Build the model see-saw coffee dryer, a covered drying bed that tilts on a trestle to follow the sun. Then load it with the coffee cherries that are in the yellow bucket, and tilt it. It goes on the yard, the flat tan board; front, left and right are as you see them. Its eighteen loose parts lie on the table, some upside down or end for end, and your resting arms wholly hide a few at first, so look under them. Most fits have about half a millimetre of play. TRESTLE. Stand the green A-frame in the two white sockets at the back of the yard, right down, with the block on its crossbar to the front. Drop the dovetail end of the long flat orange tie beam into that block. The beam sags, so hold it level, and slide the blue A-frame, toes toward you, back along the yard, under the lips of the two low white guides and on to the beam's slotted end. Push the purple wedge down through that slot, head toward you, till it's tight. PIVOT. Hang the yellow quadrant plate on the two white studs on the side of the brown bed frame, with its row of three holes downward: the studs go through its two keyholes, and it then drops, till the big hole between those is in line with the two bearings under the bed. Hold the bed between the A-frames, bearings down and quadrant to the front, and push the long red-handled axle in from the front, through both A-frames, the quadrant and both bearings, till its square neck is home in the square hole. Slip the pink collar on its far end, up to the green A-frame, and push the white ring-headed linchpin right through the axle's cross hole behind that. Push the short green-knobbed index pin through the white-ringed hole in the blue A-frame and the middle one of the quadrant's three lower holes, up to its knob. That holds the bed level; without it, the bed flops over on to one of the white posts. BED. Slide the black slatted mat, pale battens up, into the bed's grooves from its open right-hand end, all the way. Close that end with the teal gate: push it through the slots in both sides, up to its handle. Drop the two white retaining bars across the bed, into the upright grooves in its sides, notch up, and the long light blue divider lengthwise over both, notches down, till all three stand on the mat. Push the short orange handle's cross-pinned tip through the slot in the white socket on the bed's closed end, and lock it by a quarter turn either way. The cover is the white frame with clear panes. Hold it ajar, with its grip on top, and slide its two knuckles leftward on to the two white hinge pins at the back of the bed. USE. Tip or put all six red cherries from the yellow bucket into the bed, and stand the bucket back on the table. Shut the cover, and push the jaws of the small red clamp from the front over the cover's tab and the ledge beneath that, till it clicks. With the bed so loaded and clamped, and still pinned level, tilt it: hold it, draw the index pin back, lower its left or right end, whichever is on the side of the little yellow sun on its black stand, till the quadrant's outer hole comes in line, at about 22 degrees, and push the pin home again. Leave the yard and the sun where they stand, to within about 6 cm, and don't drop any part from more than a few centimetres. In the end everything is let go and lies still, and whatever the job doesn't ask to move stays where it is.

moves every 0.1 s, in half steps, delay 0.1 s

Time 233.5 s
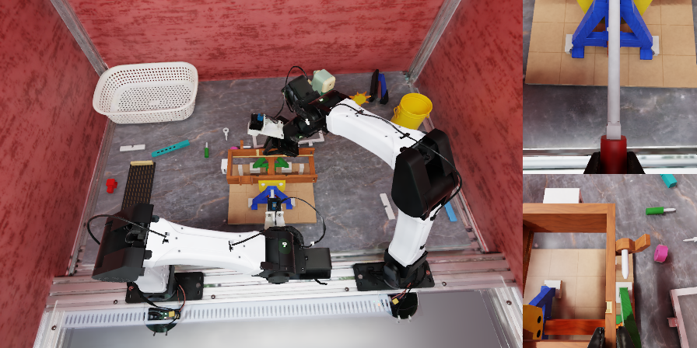C560 R494672368436577499498500600007 L500683311499583556600499504017

L499504520
L501502522
L501502522
L501502522500500494490
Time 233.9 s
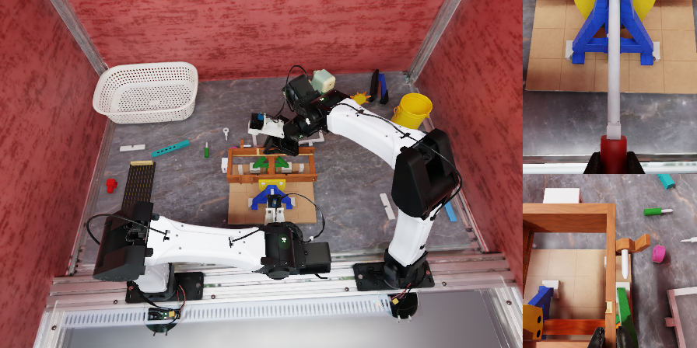C560 R495671369435576500498499600007 L500683313498582557600500503017

R500502496 L501502522500500494490
R500502496 L501504522498502494490
R500504494 L501504522498502494490
R500500500500500500493 L500500500500500500490
